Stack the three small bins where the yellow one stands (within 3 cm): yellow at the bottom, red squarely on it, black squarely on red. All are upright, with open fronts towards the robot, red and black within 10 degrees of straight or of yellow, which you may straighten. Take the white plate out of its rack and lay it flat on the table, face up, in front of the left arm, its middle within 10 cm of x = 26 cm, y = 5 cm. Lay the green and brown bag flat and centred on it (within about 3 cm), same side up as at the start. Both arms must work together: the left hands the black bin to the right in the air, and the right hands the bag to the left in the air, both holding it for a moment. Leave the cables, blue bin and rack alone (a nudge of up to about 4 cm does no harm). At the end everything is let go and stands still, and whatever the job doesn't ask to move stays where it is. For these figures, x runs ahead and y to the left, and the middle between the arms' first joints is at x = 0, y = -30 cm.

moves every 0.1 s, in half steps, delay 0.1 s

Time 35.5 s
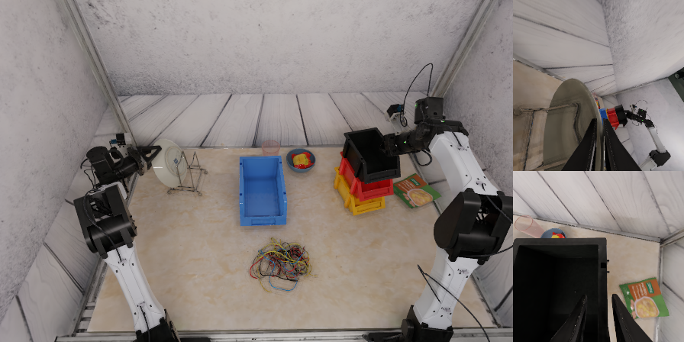C548 R603665418480576562597505525035 L416675429572504569527406478008

R508440479 L500504500
R512430478508508501500 L498484500
R512436474506512503500 L496464499
R517450472505524509500 L494436499
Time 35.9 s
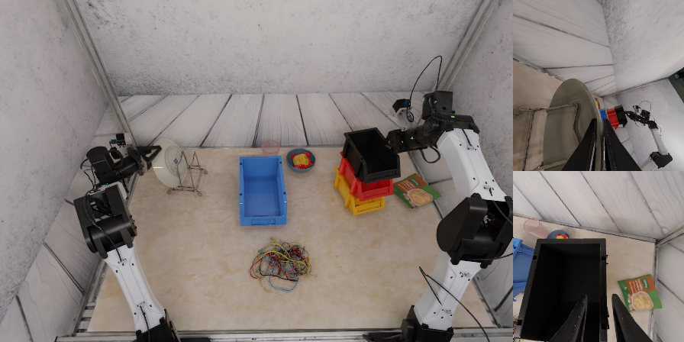C548 R603656414480574564597505525035 L416675429572504569527406478008

R522460475506534513500 L494406497
R525476482506542515500 L495378493
R528490488505544517500 L498348489506500503494
R525498506506536511500 L500352488513500506494
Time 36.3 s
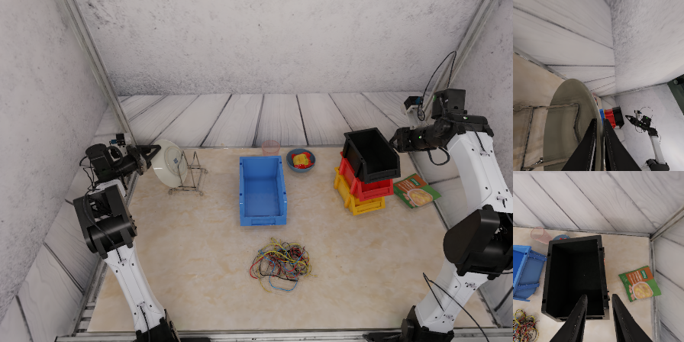C548 R605650408485573567599511511035 L416675430572507569522403487008

R524500512507532509500 L501342484519502509494
R526498512509534510505 L500332478522502512494
R522494512509528508505 L500350478521502509494
R525490508511532510500 L501336472522502512494
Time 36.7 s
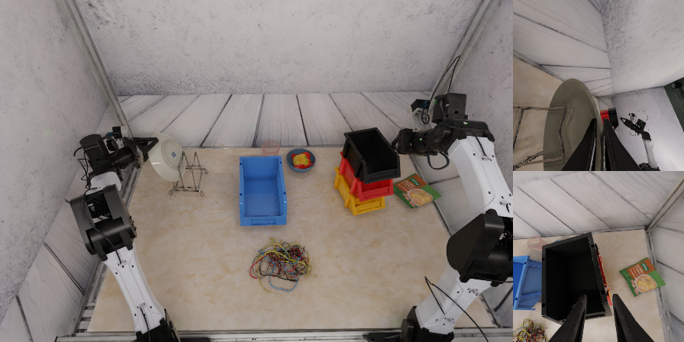C548 R607652406489572568599516499039 L415666430572508569521403489008

R520486513511524506500 L501354472522502512494
R523490510511528508500 L499340469524502512494
R520492513509522506500 L499346469528502513494
R518494513508518503500 L501352470530502515494
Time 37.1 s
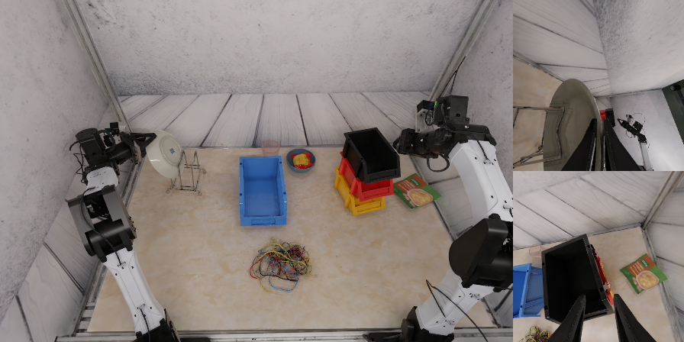C548 R608651406492570571598520491039 L415662430572509569520402492008

R515492517508512499500 L505362470530502515494
R521494509511524506500 L505340460530500515494
R521496508509522506500 L506344463530500515494
R519494509510520504500 L504346462532500517494
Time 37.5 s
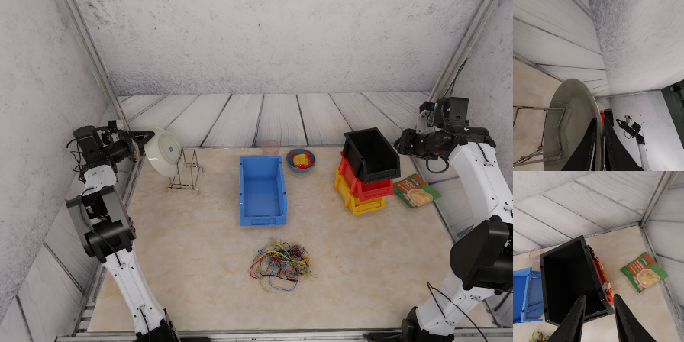C548 R608652405494570571596523486039 L415659429571510570520402493008

R517486517510514500500 L504354466532502517494
R522492512511524506500 L505338460532500517494
R521494509509522506500 L504348462530500517494
R519494509510520504500 L504354462530500517494
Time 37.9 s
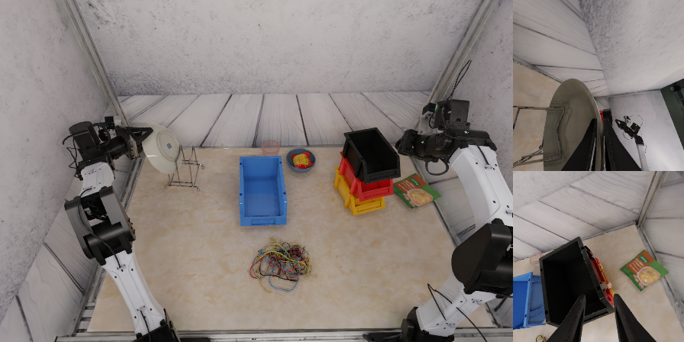C548 R609652404496569573595525481039 L414655428571510570521402493008

R518488515510514502500 L506360464532500517494
R518490515510512500500 L506366466532500515494
R523494510511524508500 L509360455531494519494
R521496508511524506500 L509362455531496519494
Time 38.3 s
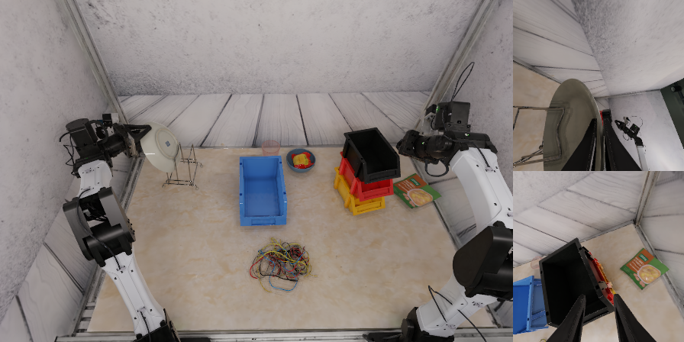C548 R610651404498567574593528477039 L414653428570510571522403492008

R519494507509520506500 L509366455531496519494
R521490506513526508500 L511364447533494522494
R524494500516536515500 L512382437530486525494
R530498493519544521500 L516392426529478531494
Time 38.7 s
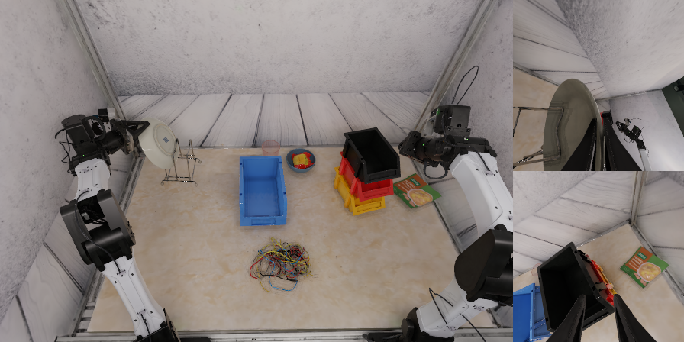C548 R612652403503565576589533468039 L415647424566511574527404490008

R532496493522548524506 L520394416532474538494
R533490497526550527506 L520392416533470544494
R535490500528550527500 L520398414534470550494
R535492498528550527500 L522410416532468554494
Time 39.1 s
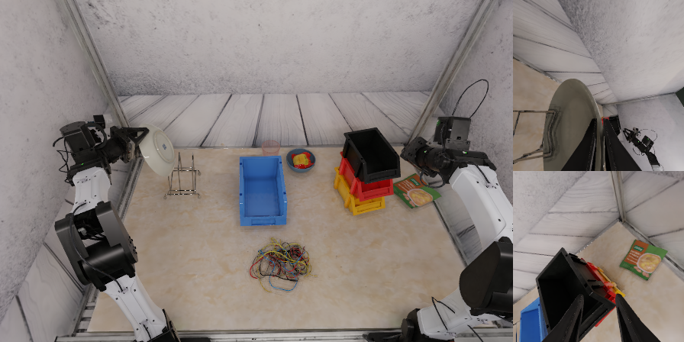C548 R614654399512561579576546454045 L417644413553518583540409494008

R537494498530550527500 L520428418527468555494
R537494498532550530500 L519442420523470557494
R537492498532550530500 L521452422519472560494
R537492498534548530500 L519454422518474562494
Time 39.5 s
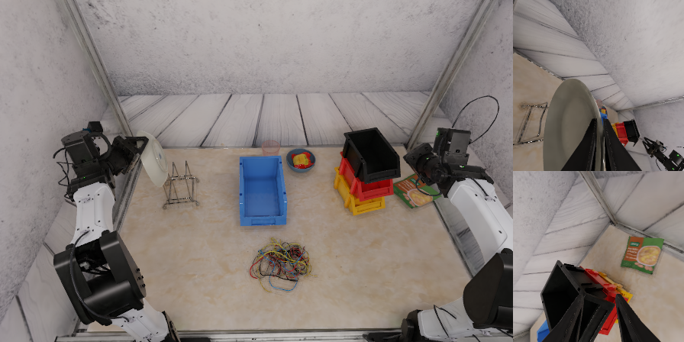C548 R618656396521555581557560444045 L419643400536528589560420501008

R537492496534548528505 L517462422516478563494
R537494494536546528505 L514468425514480565494
R535494496536546528505 L515484434514486565494
R535494496538544529500 L518498442511488567494
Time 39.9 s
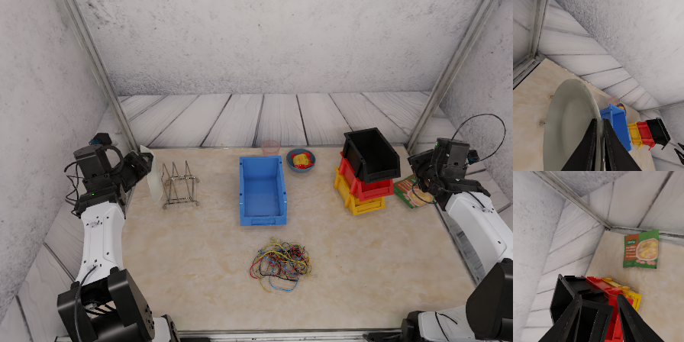C548 R621658393529549582536574443050 L424648388520540590578438510008

R530488501531534521500 L510484463514492553494
R528488501529532521500 L509486473514496551494
R529490499531532521500 L508486479518500552494
R527494496527530519500 L507480481520500548494
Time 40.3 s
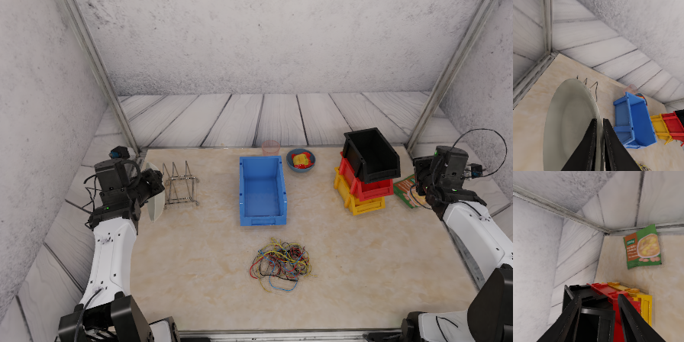C548 R624659392536543583519584448051 L428659382511551585588456515008

R527500494527532521500 L511484482520502550494
R529498495531532521500 L514480488522506552494
R527498494527528519500 L509468493525504547494
R527502494529528519500 L507472495526506549494
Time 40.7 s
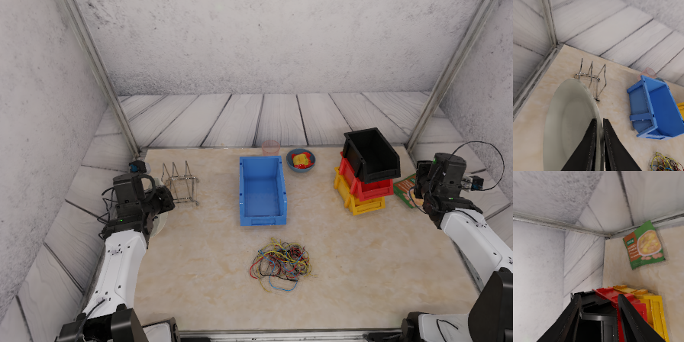C548 R626662389541540582504589455051 L433670377506559580595473513008

R529502495531530521500 L507474497526508553494
R525502496526526516500 L502462502529506547494
R523512496524524514500 L505468505527508547494
R523520498524522512500 L505474507526508551494
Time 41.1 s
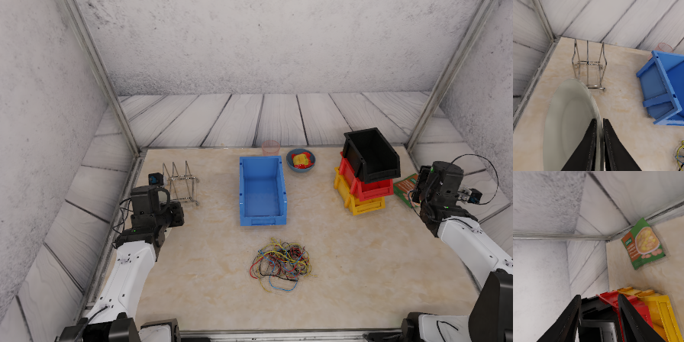C548 R628665388546536581491593464051 L437679373501564577599490507008

R518520499519518509500 L500460512529506543494
R516532503513514506500 L503470509527508545494
R515544507512512502500 L504474511527510547494
R515570507508510501500 L507486507525514555494
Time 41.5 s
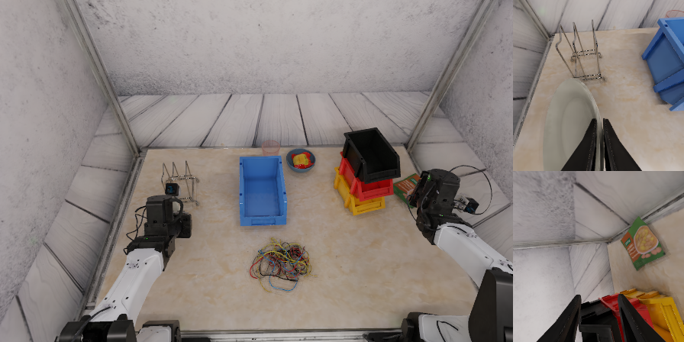C548 R629669387548532581485595472051 L441688369495567574600509499008

R513588506504508501500 L511496506521516556494
R513582508504508499500 L509496510523516557494
R513570510509508497500 L506496515523514555494
R512540512511506498500 L498474524528508541494
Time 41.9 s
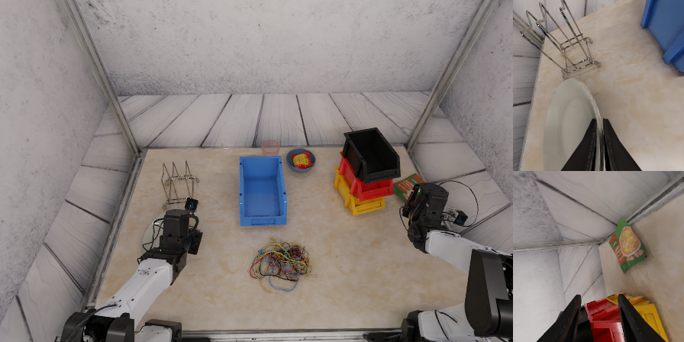C548 R629685386549535580484594469051 L447699364489569571593531483008

R513534510511506498500 L496470526528506537494
R511530510511506498500 L497464530529506535494
R511536508509506497500 L497466530529504533494
R510544504504506499500 L500470526526506529494
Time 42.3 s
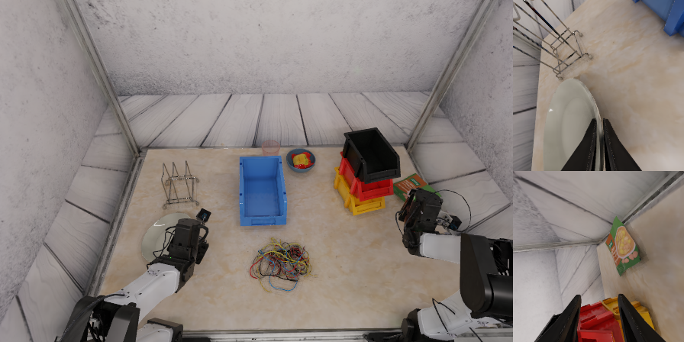C548 R629691387549533581484594471051 L449705363485568571586545475008

R510536504504506499500 L497464528526504525494
R510528504504506499500 L495462530527502523494
R510524502504506499500 L497460530525500518494
R508524501502506498500 L497460528526500516494
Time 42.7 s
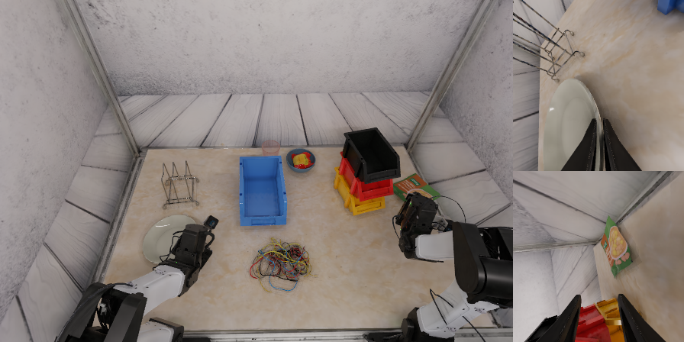C548 R629695387549532581484595472051 L450708362482567572579553471008

R508526499502506498500 L498460526524498514494
R508530499 L496462526524498514494
R509528497 L496460526522498512494
R509526497 L494460525522498512494
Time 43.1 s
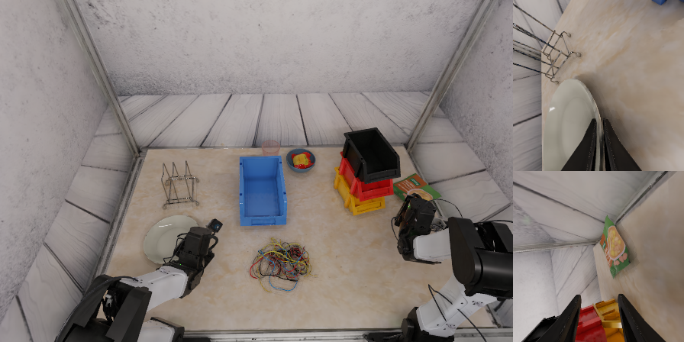C548 R629698388549531581484595473051 L451709362480566573576557469008

R508522499 L496460526523498510494
R508520499 L494460525523496508494
R509520497498506500500 L494456525523496506494
R509518495498506500500 L494456525522494504494
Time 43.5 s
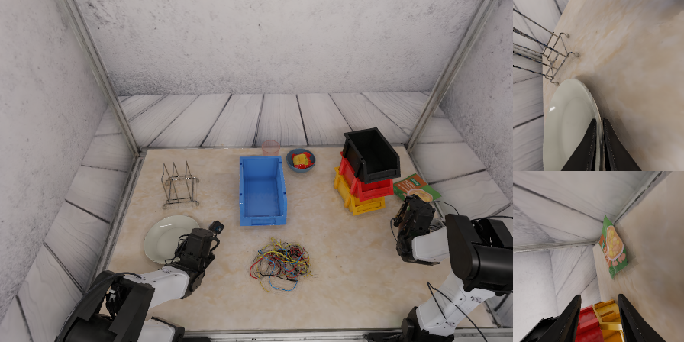C548 R629698388549530582485595474051 L452710362480565573574559468008

R509518495498506500500 L494456525522494504494
R507516495 L494456525522494504494
R505510497 L494456525522494504494
R504502499 L494458525520494503494
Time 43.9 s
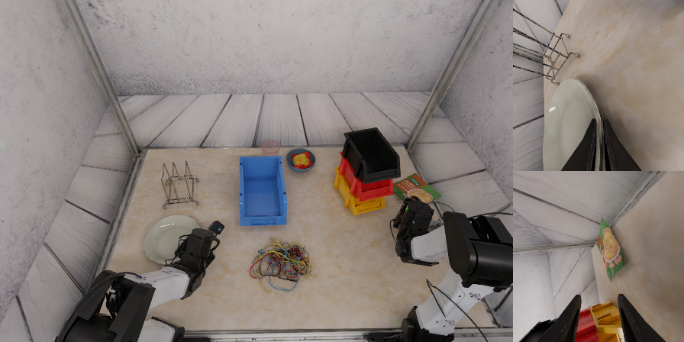C548 R630700387551531580484595473051 L451709362479564574573561469008

L496462522518496501494
L499470516514498500494
L502478512510500500494
L503488507
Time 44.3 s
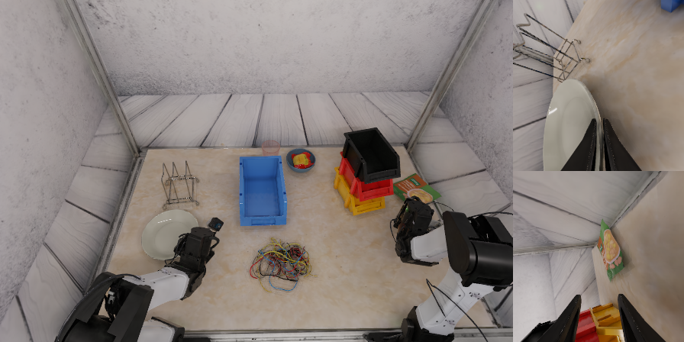C548 R630700387552530580484595474051 L451705364476558578573564475008

L502496502
hold
hold
hold
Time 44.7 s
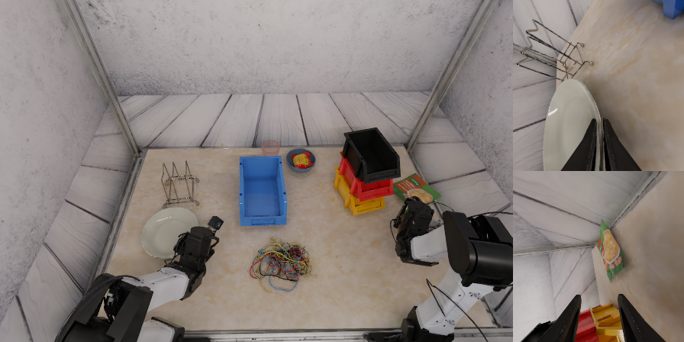C548 R630700387552530580484595474051 L451704364476557579573564476008

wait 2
R509520506 L504518501496504501494
R520538511 L506534499493506505494
R526548514500500500500 L508542499493508505494
R523538522 L507546497493508503494
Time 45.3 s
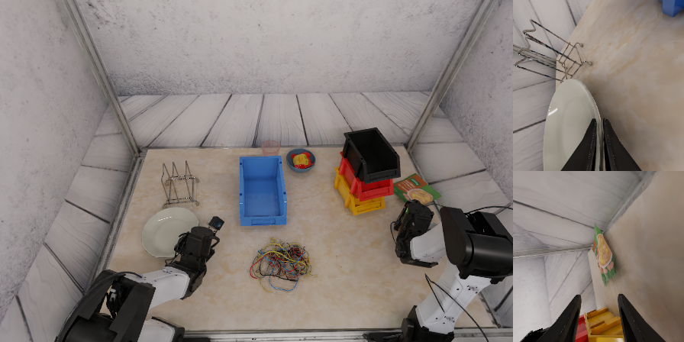C548 R634709386553535577482593469051 L451707365476558578571565474008

R516512529511496496500 L505536497498506502494
R511500532513496494500 L505532497
R502504523509496495500 L505522495
R499512516505496497500 L503516494
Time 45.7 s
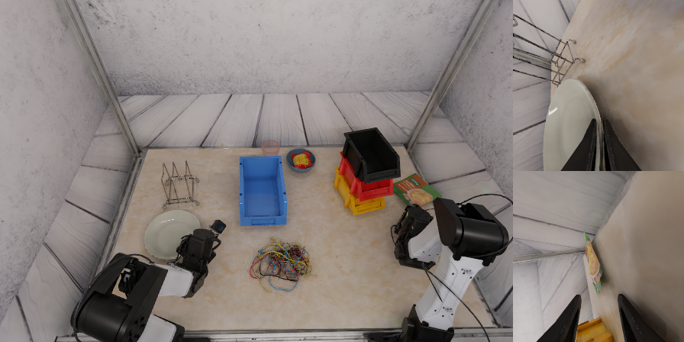C548 R636712389554531578482595474051 L451711365476558578570566472008

R496512510 L501512492
R495512507496494497500 L501514492
R501514516494494499500 L502518490
R510514528494494499500 L500518488
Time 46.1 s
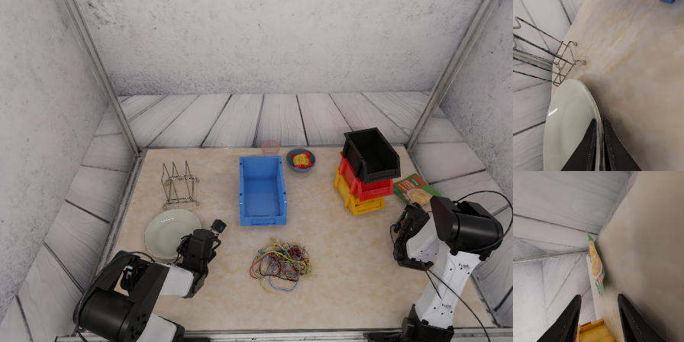C548 R637712389554529579483596477051 L452710366477557579570566473008

R516514539494496499500 L500518490
R516514541492494499500 L501512492
R512514536490494500500 L502506498
R511514532490494500500
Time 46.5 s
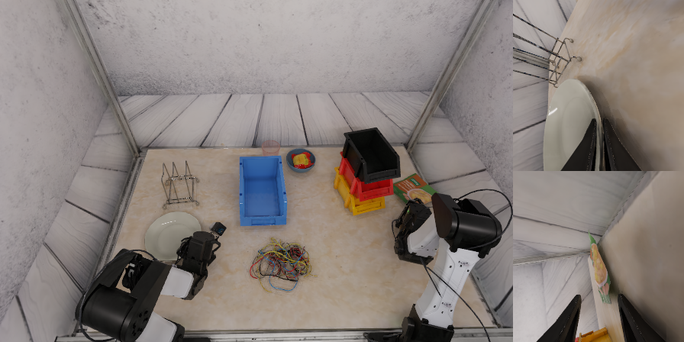C548 R640712395555528579483596478051 L452712365477558578570565471008

R508516528490494500500
R503516521492494499500
R501516516492494499500
R501514516492494499500
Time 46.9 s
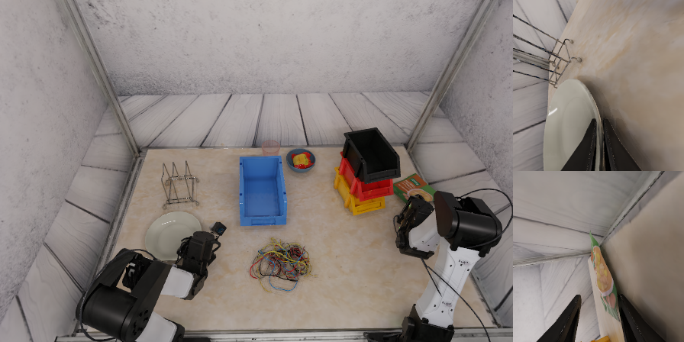C548 R642712398555528579483596477051 L452712365478558578570565471008

R503516519492494499500
R503516519492494499500
R501516516492494501500
R500516514492494501500
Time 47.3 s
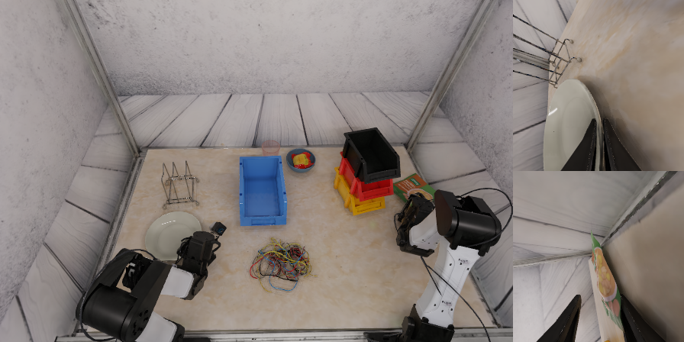C548 R644712400554528579483596478051 L452712365478558578570565471008

R498516512492496501500
R496516510492496501500
R495516507492496501500
R495516505492496501500
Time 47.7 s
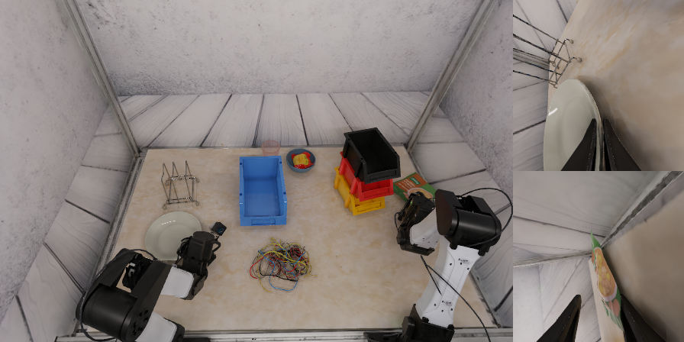C548 R644712401554528579483596478051 L452712365478558578570565471008

R495516505492496501500
R495516505492496501500
R495516503492496499500
R494516501492496499500
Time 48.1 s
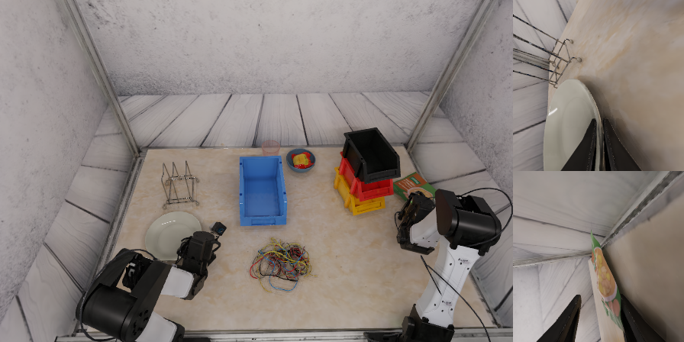C548 R644712402554528579484596477051 L452712365478558578570565471008

R494516499494496501500
R496514497494498501500
R497514495
R497514495
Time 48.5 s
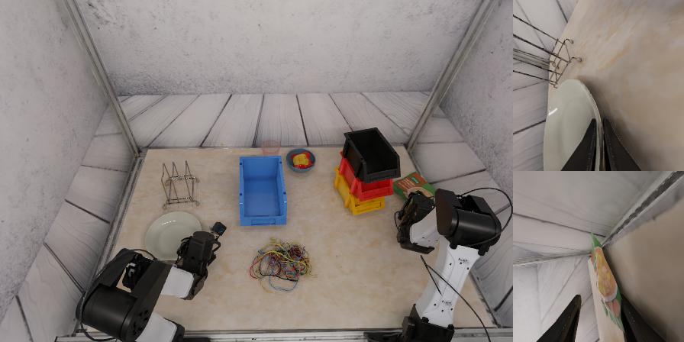C548 R644712402554528579485596476051 L452712365478558578570565471008

R499514496
R499514496
R499514496
R497506495 L500500498500500500514
R499500496 L500500498500500500514
R499498496496500501460 L500500498500500500511
R499496496498500502460 L499504496
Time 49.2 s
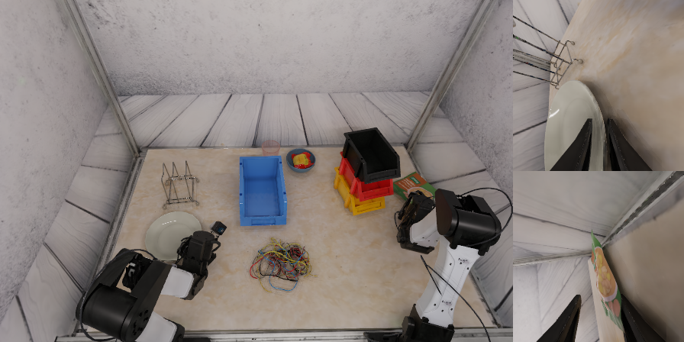C548 R644714402553531579484595473034 L452711365478557579570566473020

R500486500502500500466 L501500482
R500482500502500500487 L503492472
R500482500502500500493 L504486462
R500480498502500500495 L499488455492496501500
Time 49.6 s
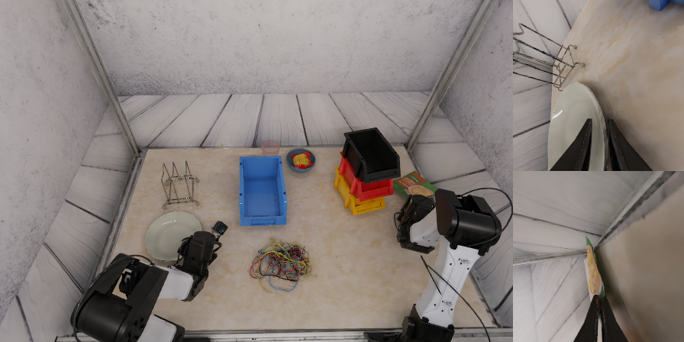C548 R643714402553532579483595472005 L454707364480555581570566473020

R504454499504500499495 L496496451490494500500
R506430499504502499495 L492498448488494502500
R510402500 L496498451488494496500
R512380502507502497495 L501496456488492488500
